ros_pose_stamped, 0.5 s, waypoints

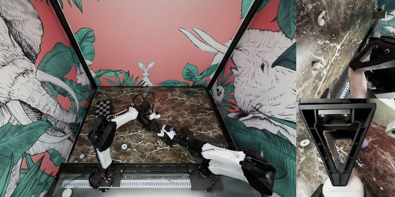R 197 -41 118, 46 79 -40, 86 -50 0, 49. L 212 -9 124, -38 -70 -60, -32 -51 80, 47. Camera -126 53 887, 63 -1 -77, 0 -100 0
right_pose: {position: {x: 0.1969, y: -0.0411, z: 0.1180}, orientation: {x: -0.724, y: -0.417, z: -0.476, w: 0.274}}
right_gripper: {position: 0.0491}
left_pose: {position: {x: 0.2118, y: -0.0090, z: 0.1242}, orientation: {x: 0.863, y: -0.236, z: -0.102, w: 0.435}}
left_gripper: {position: 0.0468}

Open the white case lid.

right_pose: {position: {x: 0.1969, y: -0.0414, z: 0.1174}, orientation: {x: -0.725, y: -0.417, z: -0.475, w: 0.274}}
right_gripper: {position: 0.0382}
left_pose: {position: {x: 0.2180, y: 0.0040, z: 0.1097}, orientation: {x: 0.867, y: -0.224, z: -0.116, w: 0.430}}
left_gripper: {position: 0.0456}
